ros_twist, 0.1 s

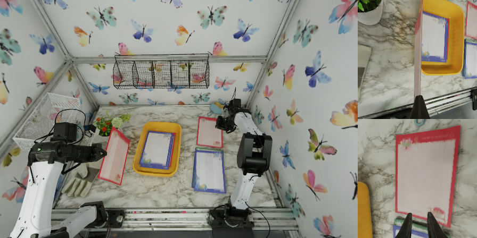R 459 -300 119, 37 29 -88, -10 -93 -34, 23. L 209 263 270, 42 -33 -85, -6 -94 34, 1. Camera -120 -65 901, 63 0 -77, -1 -100 -1

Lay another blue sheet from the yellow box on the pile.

right_twist: {linear: {x: -0.058, y: 0.124, z: 0.003}, angular: {x: -0.18, y: 0.03, z: 0.03}}
right_gripper: {position: 0.024}
left_twist: {linear: {x: 0.000, y: 0.000, z: 0.000}, angular: {x: 0.00, y: 0.00, z: 0.00}}
left_gripper: {position: 0.000}
